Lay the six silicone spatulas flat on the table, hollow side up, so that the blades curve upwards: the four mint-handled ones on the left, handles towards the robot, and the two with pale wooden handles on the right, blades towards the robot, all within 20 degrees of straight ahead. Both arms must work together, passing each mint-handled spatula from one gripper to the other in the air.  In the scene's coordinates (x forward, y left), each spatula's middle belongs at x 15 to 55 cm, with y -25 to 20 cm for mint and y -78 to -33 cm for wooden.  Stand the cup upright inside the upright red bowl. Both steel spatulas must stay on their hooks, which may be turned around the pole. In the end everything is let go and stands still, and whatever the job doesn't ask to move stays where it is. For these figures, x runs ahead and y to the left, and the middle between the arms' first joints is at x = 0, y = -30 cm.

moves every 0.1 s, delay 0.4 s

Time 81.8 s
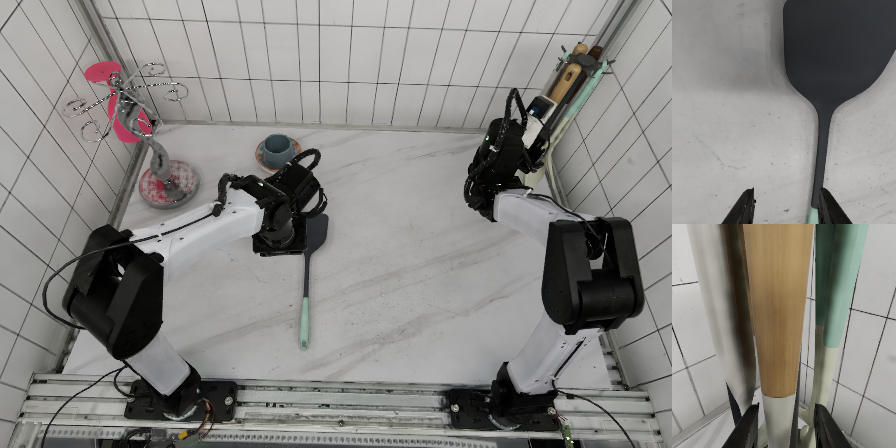C557 R609644405575503566566501424029 L476687357502597525600496506035

R500493505 L493485509511496496500
R500493505 L493487509511496497500
R500493505 L492488508510496497500
R500493505 L493489508510497497500
R500493504 L496490507508497497500
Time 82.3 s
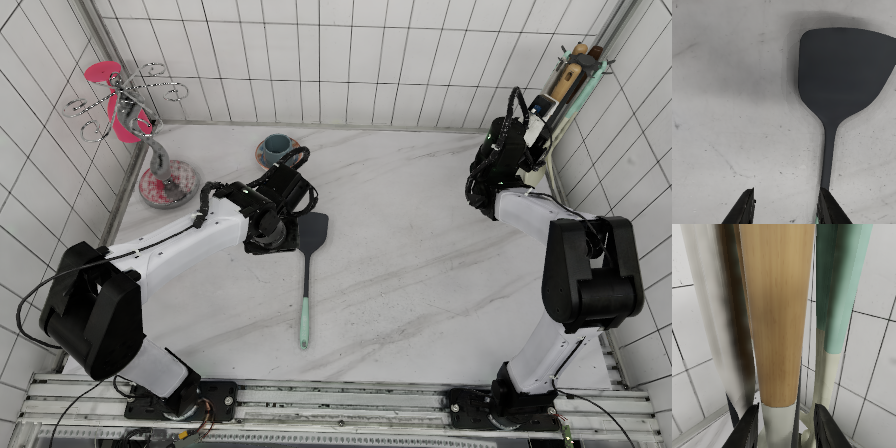C557 R609644406575503566566502425029 L473684359503593535599494509035

R499494504 L498491507507498497500
R499494503 L500493506506498498500
R499494503 L500494506505499498500
R499494503 L500494505505499498500
R499496502 L500494505505499498500
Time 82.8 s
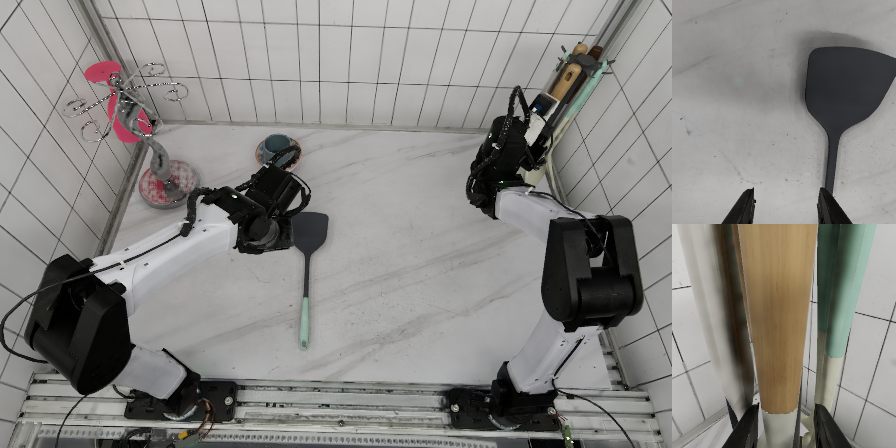C557 R610644406575503566566502425029 L470682360503591541599492511035

R499498501 L500494504504499498500
L500496503503499498500
L500498502
hold
hold
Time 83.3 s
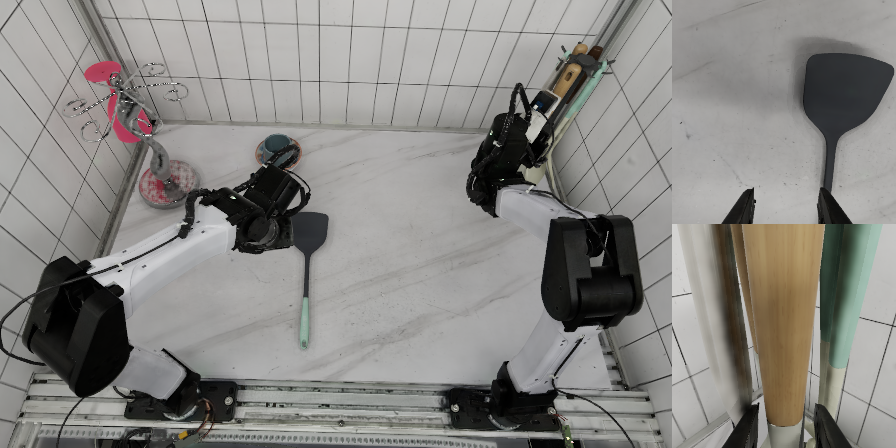C557 R609642407575502566566503425029 L470681361504590544599491511035

hold
hold
R500501500500499500471
R500501500500499500471
R500501500500500500484
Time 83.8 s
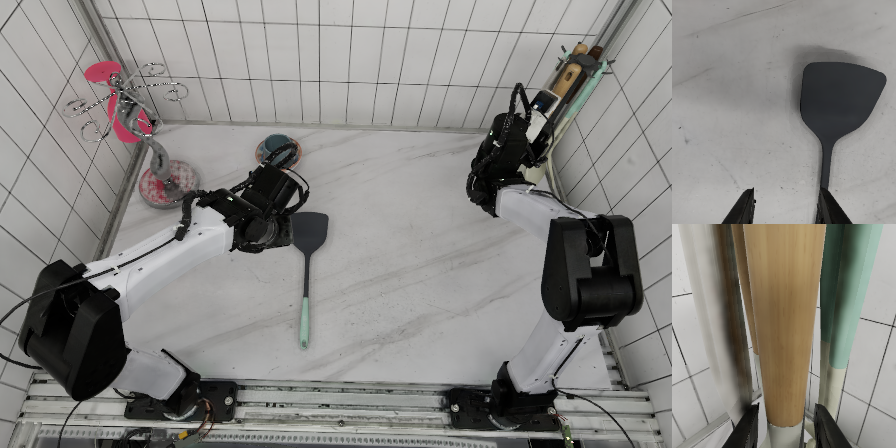C557 R609642407575502566566503425029 L470680362505589546599489511035

R500501500500500500484
R500501500500500500484
R500499500
R500498500
R500497499500496500490
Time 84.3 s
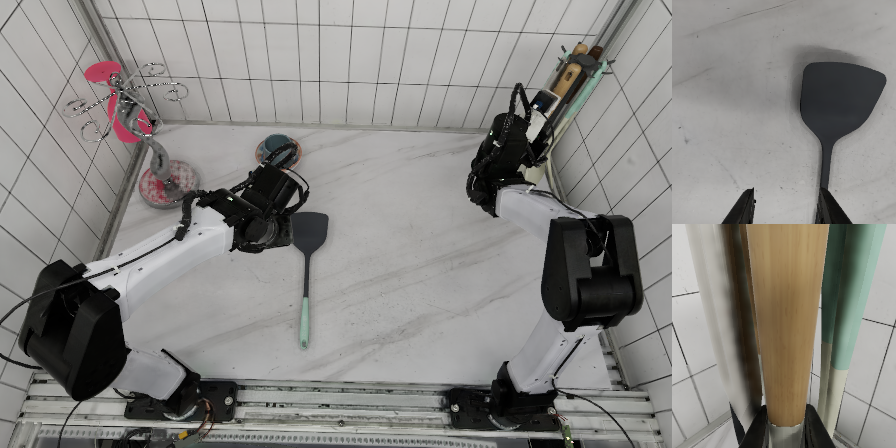C557 R609642407575502567566503425017 L470680362505589546599489512035

R501496498500492500490
R501496497500485500490
R500496494499479500490
R501497493499476500490
R500497494500475501490
R499497495500475501490
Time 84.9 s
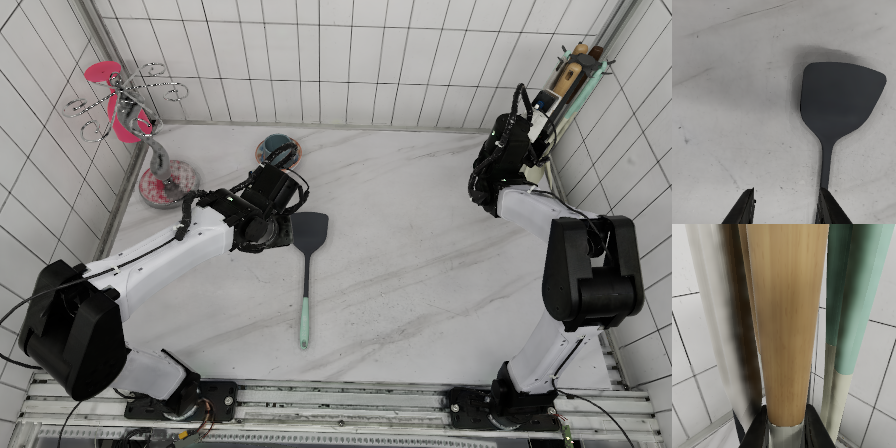C557 R610642408572502570570503428017 L470680362505589546599489512035

R498497495501474501490
R497497495501474501490
R496497495501473502490
R495497495500473502490
R495497494500472502490
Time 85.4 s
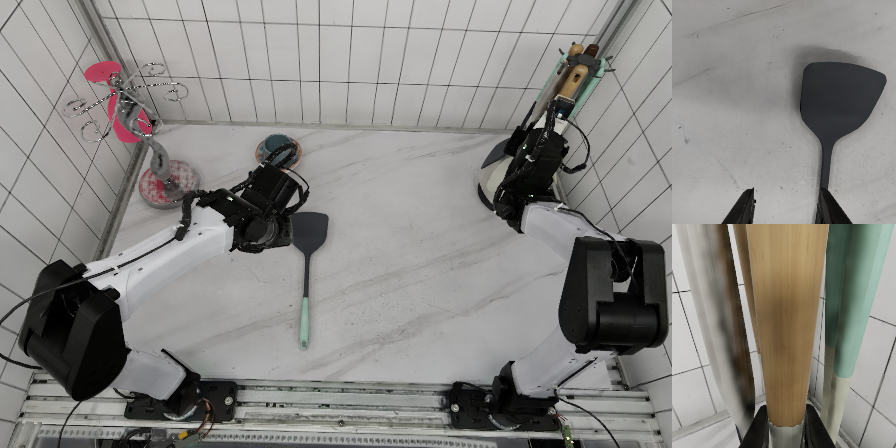C557 R612642406549503587587502451017 L470680362505589546599489512035

R494498493500472502490
R493498493500472502490
R493498493500472502490
R493497495500472502490
R492497498500475502490
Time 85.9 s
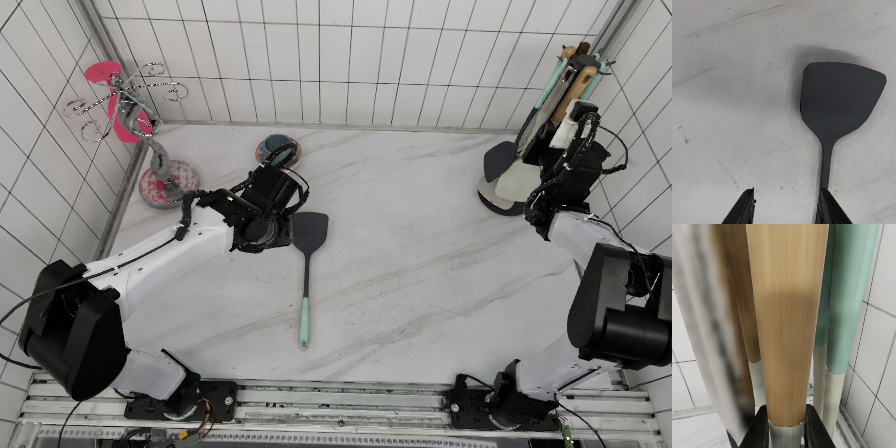C557 R614642406520503598598503480017 L470680362505589546599489512035

R492497499500478502490
R492496497500485502490
R492496496500490502490
R494494494500495502490
R496493493500497502490
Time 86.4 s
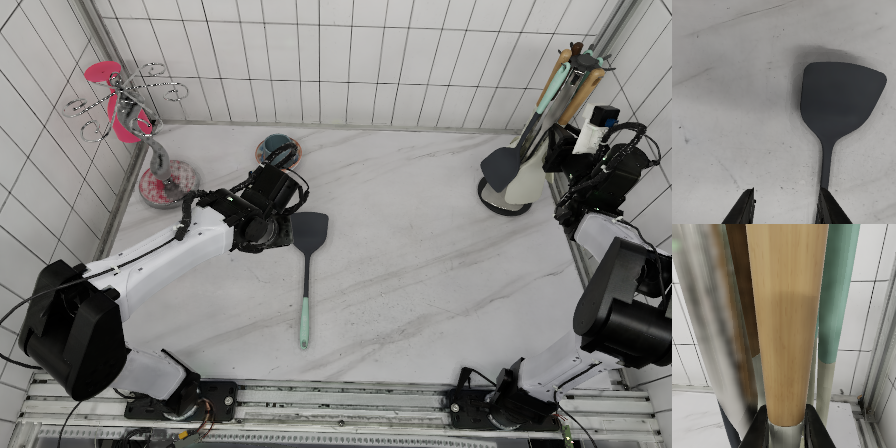C557 R616642405490503599599504510017 L470680362505589546599489512035

R499492490
R501490487
R502489483
R502489481
R501490484
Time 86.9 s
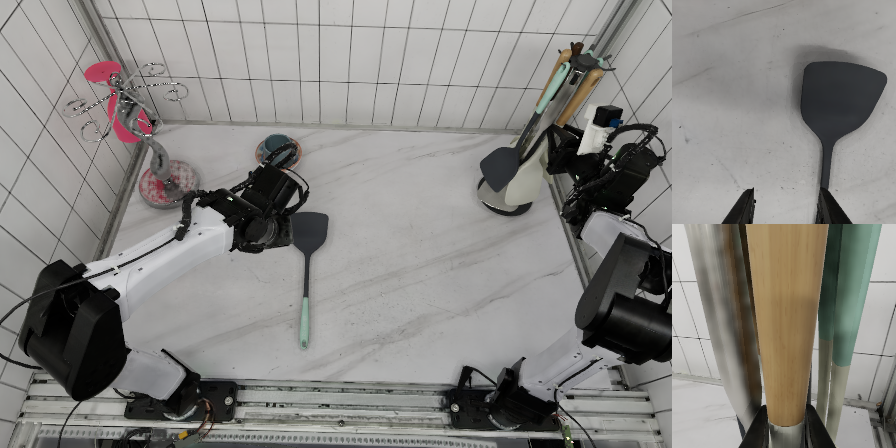C557 R614642404480503598598505520017 L470680361504589545599489512035

R501493485
R501495486
R501494485
R500492485
R500489485
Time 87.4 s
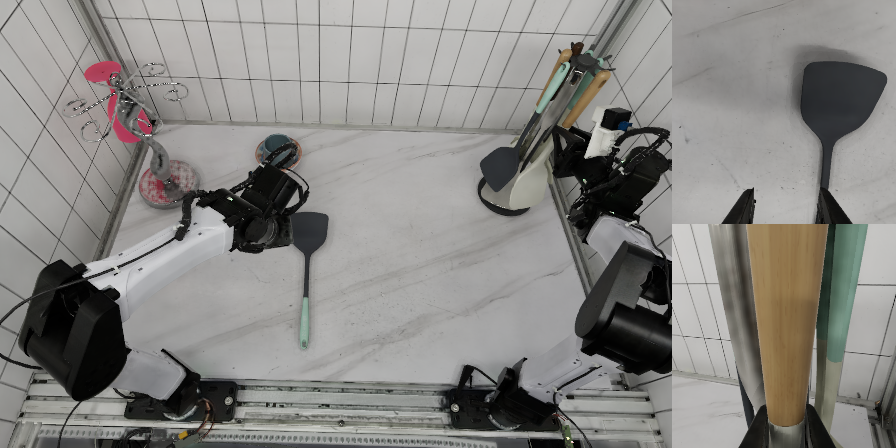C557 R615640400479503598598505521017 L470680361504589545599489512035

R499488487
R498488490
R498488492
R498489493
R498489493
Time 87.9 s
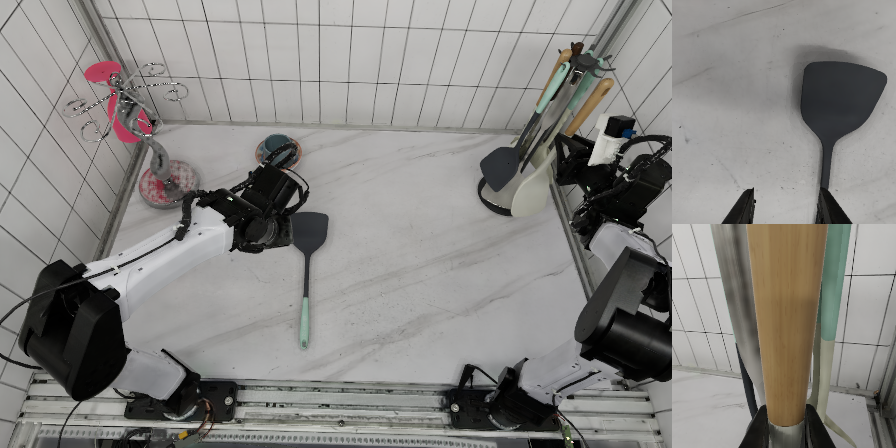C557 R616642397479505598598506520017 L470680361504589545599489512035

R499490495
R500493497
hold
hold
hold
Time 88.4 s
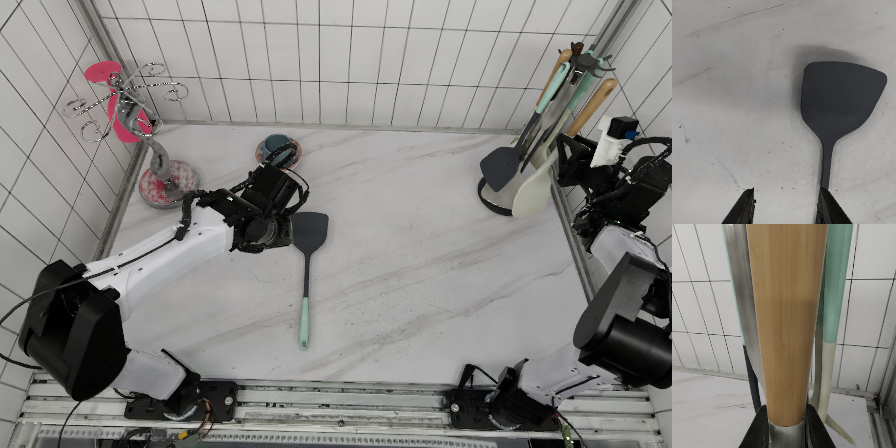C557 R616640395479503598598506521017 L470680361504589545599489512035

hold
R504500486
R507500471
R507498471
R499500474495500498490
R490506478489499498490
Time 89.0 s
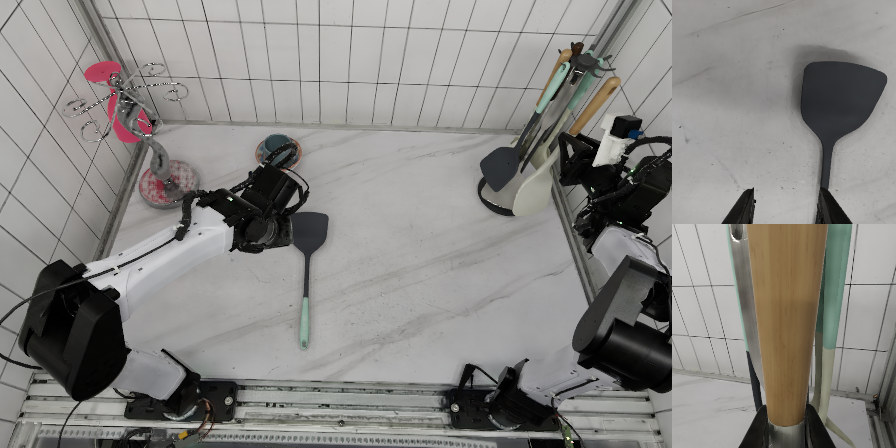C557 R616639394479503598598506520017 L470680361504589545599489512035

R482520477482500498490
R477530477477501497490
R473542480473502498490
R469550484471503498490
R476544488475502498490
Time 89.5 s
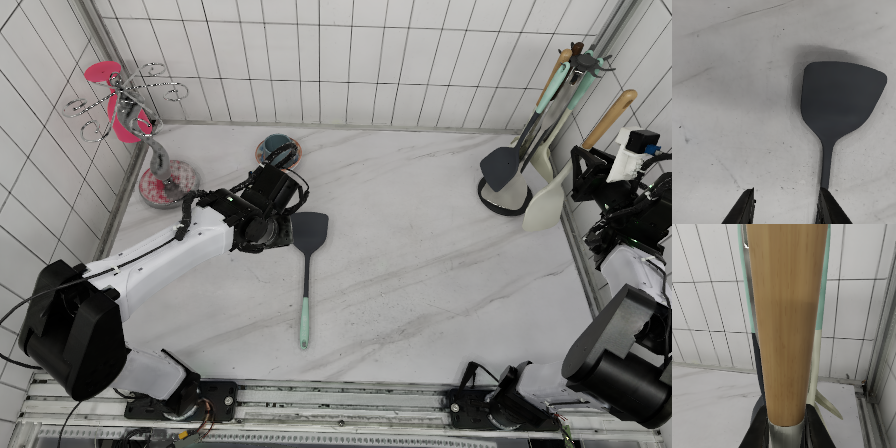C557 R617637383482506598598506517016 L470680361504589545599489512035

R477543489476503497490
R476542489476504497490
R475535491480503496490
R473532490480503496490
R475532489479504495490
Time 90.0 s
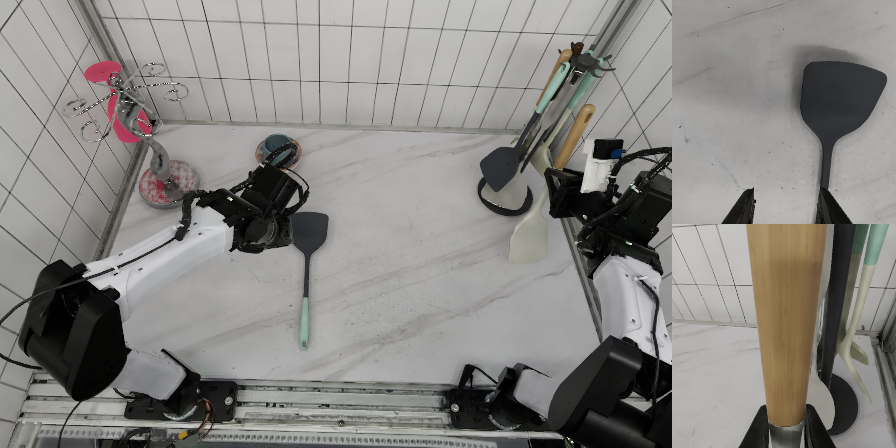C557 R606646376484531593599509514016 L470680361505589545599489512035

R477529490481504496490
R476527490480504496490
R476524490480505495490
R478519493482504496490
R478523493481505496490
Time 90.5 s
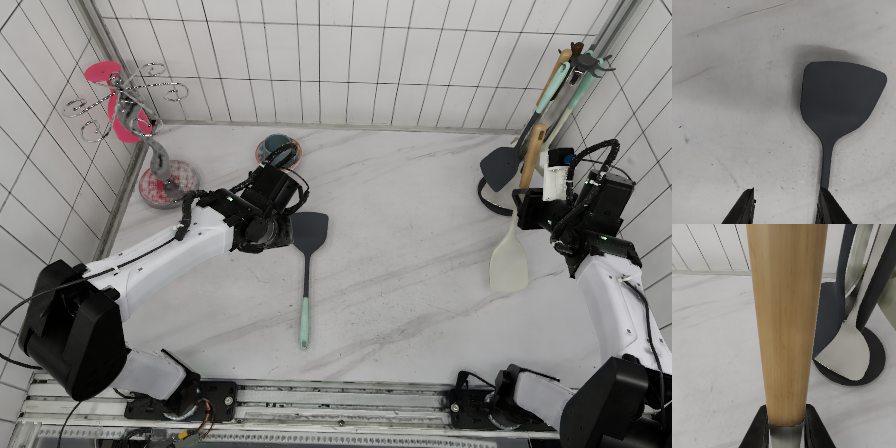C557 R593659373485554583599509512016 L470680361505589545599489512035

R477528492479506496490
R478525492481505496490
R477526491480504496490
R477526491479505495490
R478524492481504495490
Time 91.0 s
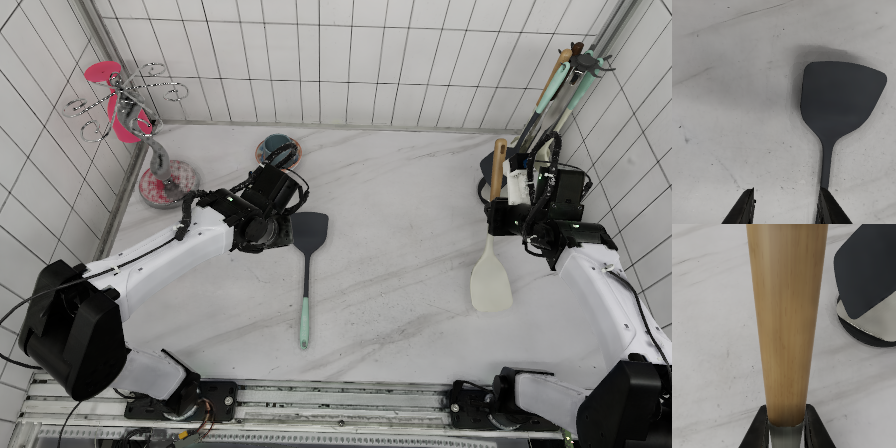C557 R582667370488572569599508508016 L470680361505589545599489512035

R475527490481504495490
R476528488480505495490
R478526490481504495490
R476528489480504495490
R476529487479504495490
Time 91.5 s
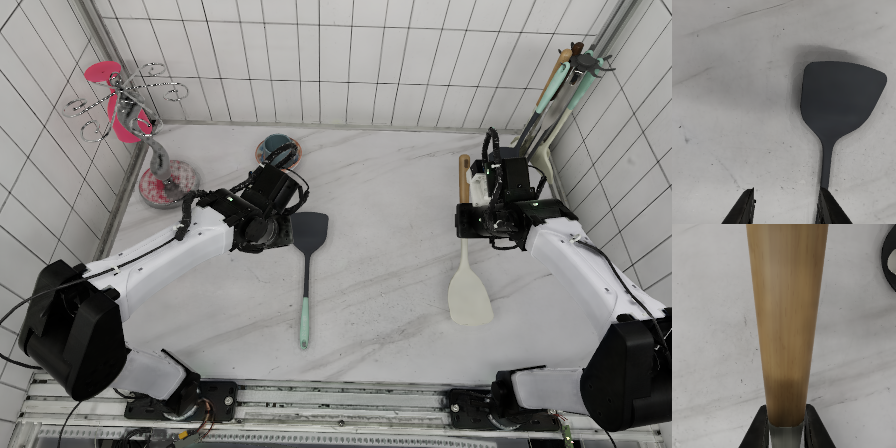C557 R570676367491586550600507506016 L470680361505589545599489512035

R476528487480503495490
R476531486480503495490
R477533485480503494490
R476533484480503494490
R484525485484502495490
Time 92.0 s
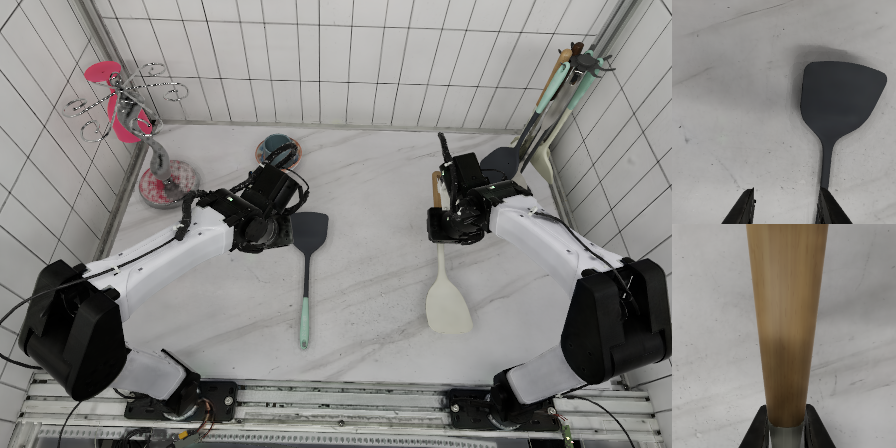C557 R559686365494595530600506502016 L470680361505589545599489512035

R489522486487502496490
R493520487488501497490
R492522488488500497490
R492523488489499497490
R493519487490499497490
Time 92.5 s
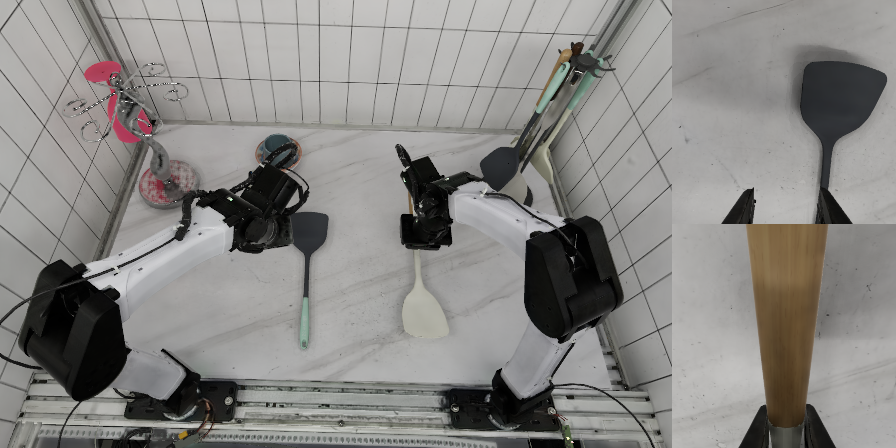C557 R549697364497599513600503498016 L470680361505589545599489512035

R493516489491499497490
R493514490492499497490
R494514491492499497490
R495514490492499497490
R495514490492499497490
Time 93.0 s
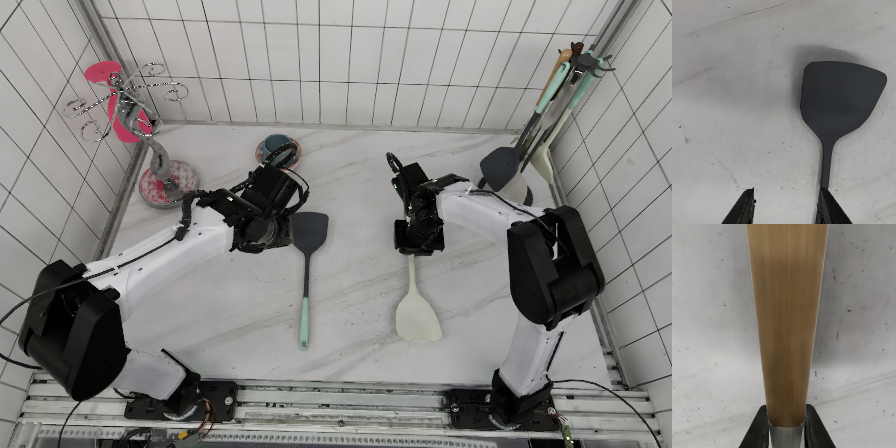C557 R547703363499600506600502496016 L470680361505589545599489512035

R496512490493498497490
R497509490493498498490
R498507490494498498490
R499506491494498498490
R499506491494498497490
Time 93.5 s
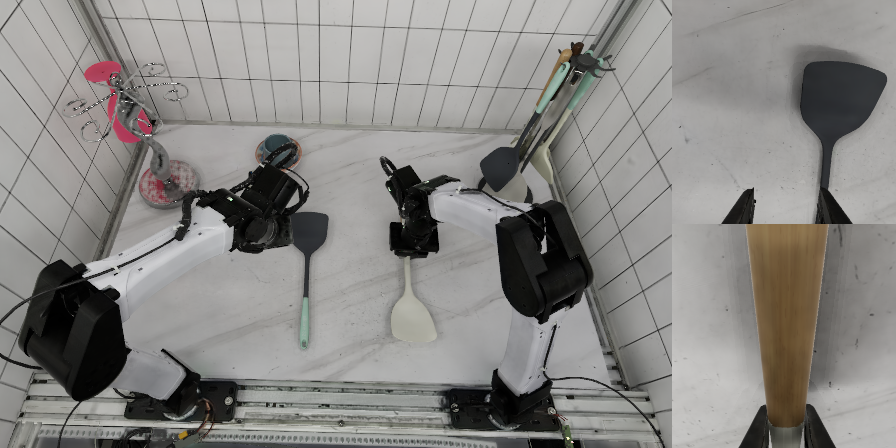C557 R545706363499600503600501495016 L470680361505589545599489512035

R500506491494498497490
R500506490494498497490
R502504490495499498490
R502502493497499499490
R501500497
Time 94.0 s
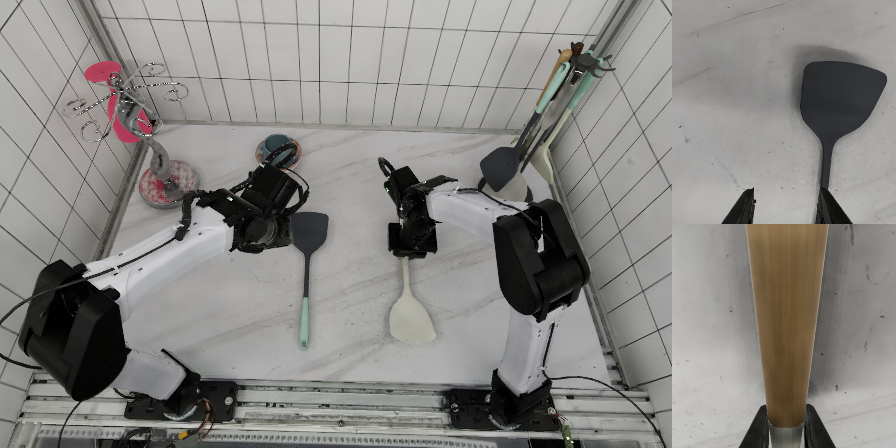C557 R545707363499600502600501496016 L470680361505589545599489512035

hold
hold
hold
hold
R500500500500500500522
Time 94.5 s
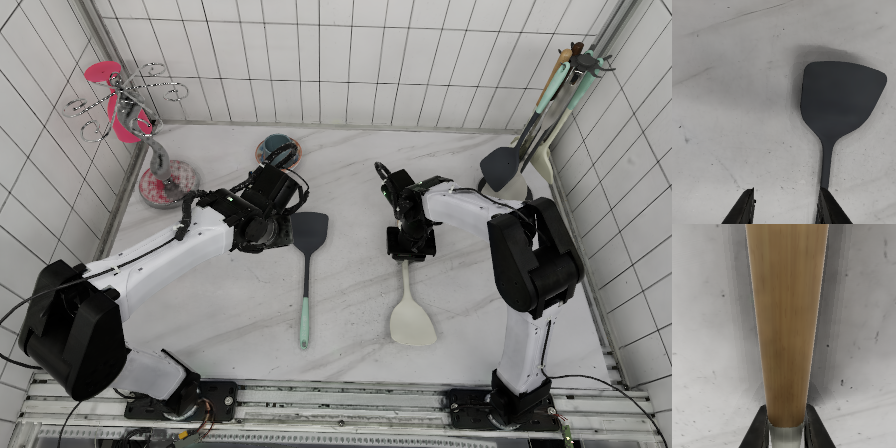C557 R545708360501600498600499496016 L470680361505589545599489512035

R500500500500500500522
R500500501500500500519
hold
hold
hold
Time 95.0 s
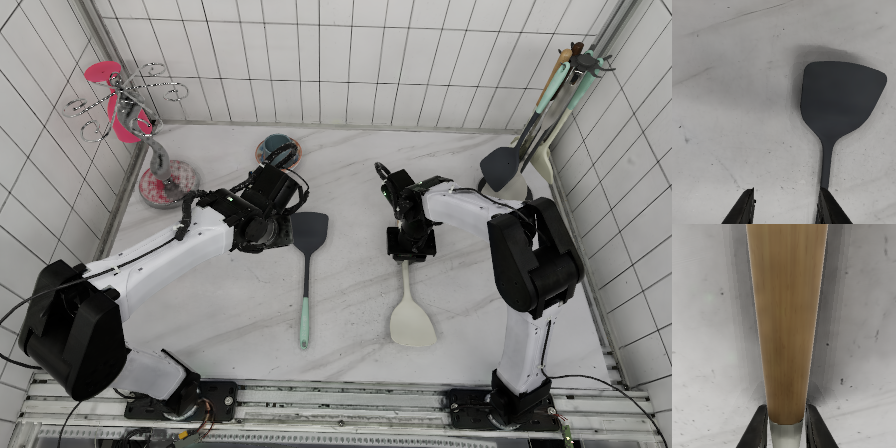C557 R545708360501600497600499497027 L470680361505589545599489512035

hold
R500486501
R500472500
R504464503507503496500
R509461505513507493500
R516461507518510490500
R522463512521512488500
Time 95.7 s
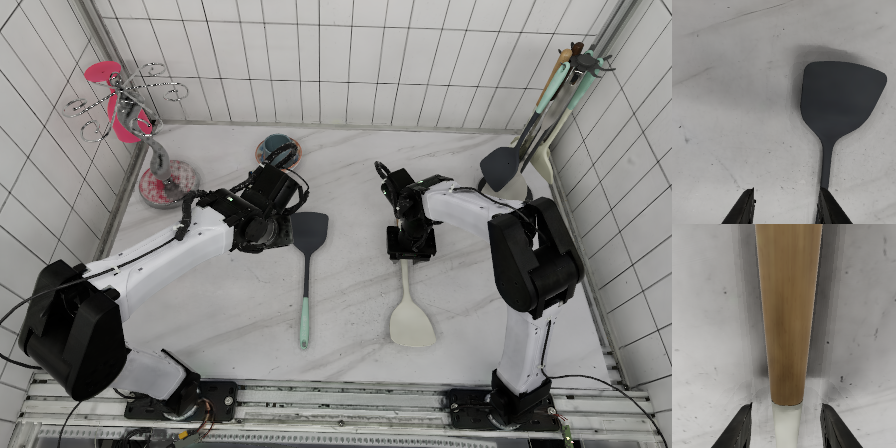C557 R544706360501600497600499497037 L470680361505589545599489512035

R528467516522513486500
R532471517523513485500
R533472520524513485500
R534471523525513486500
R534469526527513487500
